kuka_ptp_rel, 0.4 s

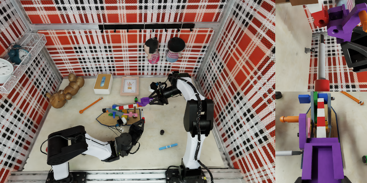R joints 3 114 99 -75 -57 -90, 374 -145 190, -5 83 -56, 100 5 -1, 40. L joints -70 108 40 62 -39 -86, 253 -90 151, 85 -51 -9, 1 -16 99, 15. Camera -133 -64 879, 64 0 -77, -1 -100 -1

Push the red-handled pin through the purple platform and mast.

R: PTP_REL {A1 0.58, A2 -0.21, A3 -2.98, A4 3.64, A5 0.02, A6 1.06}
R: GRIP(0.0)
L: GRIP(0.0)
